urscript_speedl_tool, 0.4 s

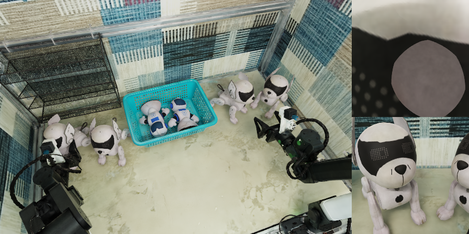R 357 686 477, -35 9 93, 94 6 35, 92. L -418 723 376, -23 6 97, 97 -2 23, 71. Camera 823, 0 82 57, 100 -1 0

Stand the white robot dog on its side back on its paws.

speedl(in_tool([-0.004, -0.013, 0.012, -0.15, 0.03, 0.03]), a=5) # right
rq_move(0) # right
speedl(in_tool([-0.002, 0.002, 0.000, -0.02, -0.02, 0.01]), a=5) # left
rq_move(23) # left
